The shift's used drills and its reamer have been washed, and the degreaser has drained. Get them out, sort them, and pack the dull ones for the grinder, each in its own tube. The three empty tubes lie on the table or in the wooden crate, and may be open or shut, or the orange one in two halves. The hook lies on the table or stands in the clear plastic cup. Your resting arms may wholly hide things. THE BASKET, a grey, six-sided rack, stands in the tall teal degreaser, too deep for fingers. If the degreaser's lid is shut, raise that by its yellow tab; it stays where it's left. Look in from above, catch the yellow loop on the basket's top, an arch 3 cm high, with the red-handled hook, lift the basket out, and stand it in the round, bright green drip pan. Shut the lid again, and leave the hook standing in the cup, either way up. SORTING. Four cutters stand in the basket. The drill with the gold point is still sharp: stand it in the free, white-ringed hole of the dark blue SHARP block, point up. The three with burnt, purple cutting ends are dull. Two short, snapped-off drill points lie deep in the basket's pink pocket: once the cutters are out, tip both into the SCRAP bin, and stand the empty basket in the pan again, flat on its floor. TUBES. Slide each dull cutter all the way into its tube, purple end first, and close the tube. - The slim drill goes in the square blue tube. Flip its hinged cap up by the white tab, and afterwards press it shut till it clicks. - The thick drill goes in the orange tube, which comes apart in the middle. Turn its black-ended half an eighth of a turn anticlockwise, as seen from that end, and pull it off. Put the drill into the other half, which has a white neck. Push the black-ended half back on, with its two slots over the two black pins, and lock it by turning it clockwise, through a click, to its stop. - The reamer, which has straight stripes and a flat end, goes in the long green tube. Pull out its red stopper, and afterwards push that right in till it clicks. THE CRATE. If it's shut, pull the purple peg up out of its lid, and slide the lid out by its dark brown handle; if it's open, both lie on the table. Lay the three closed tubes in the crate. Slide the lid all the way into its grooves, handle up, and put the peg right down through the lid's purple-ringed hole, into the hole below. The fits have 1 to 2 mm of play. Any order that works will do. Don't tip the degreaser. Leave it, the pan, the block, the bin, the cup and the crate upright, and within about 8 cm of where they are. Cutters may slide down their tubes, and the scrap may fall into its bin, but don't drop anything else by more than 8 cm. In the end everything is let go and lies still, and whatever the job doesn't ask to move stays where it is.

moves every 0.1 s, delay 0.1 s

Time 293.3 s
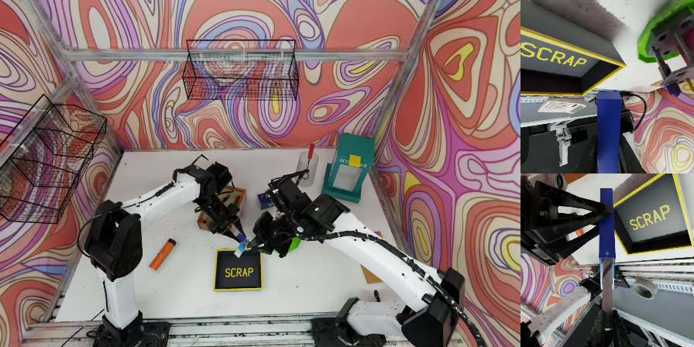C551 R495663322434575498564556448008 L489684338558571461572477565016

R497510507 L502498499
R497510508 L502497499498499499490
R497511508 L502497499498499499490
R496513509 L502497499497499499490
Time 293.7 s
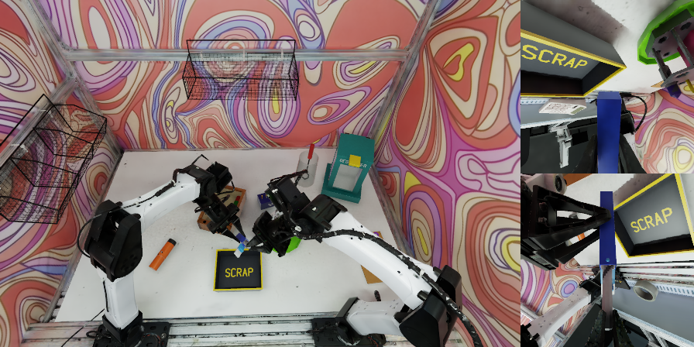C551 R494665323433574498564556448008 L488685338558572461573477565016

R496513509 L502497498497499499490
R496514509 L503497498497499498490
R497513508 L503496497497499498490
R497512507 L504495497497499498490
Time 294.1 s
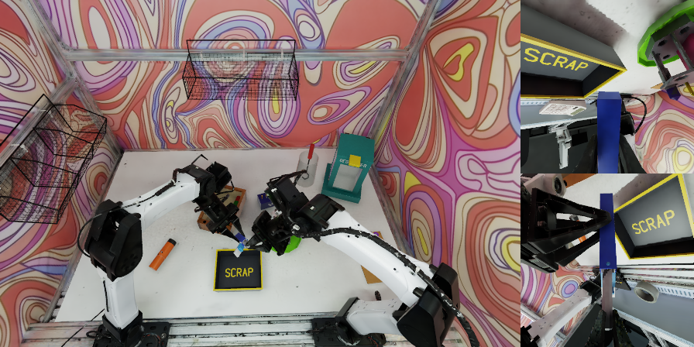C551 R493666324432574497564557448008 L488685338558572461572477565016

R498511507 L504495496498499498490
R498510506 L504495497498499498490
R498510506 L504495497498499498490
R498510506 L504495497498499498490
R498510506 L504495497498499498490
R498510506 L504496497
R498510506 L504496497
